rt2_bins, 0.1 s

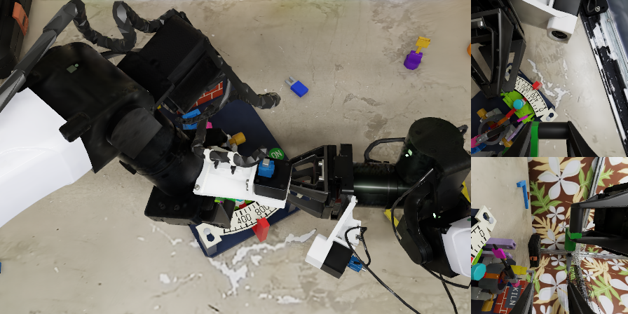R 255 -51 172, 10 99 -7, -2 7 100, 37. L 208 13 203, -11 -49 -87, -96 28 -3, 34. Camera 11 17 709, 46 -3 -89, -3 -100 2

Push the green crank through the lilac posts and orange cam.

0 128 128 128 128 128 128 154 127 128 125 128 128 128 255
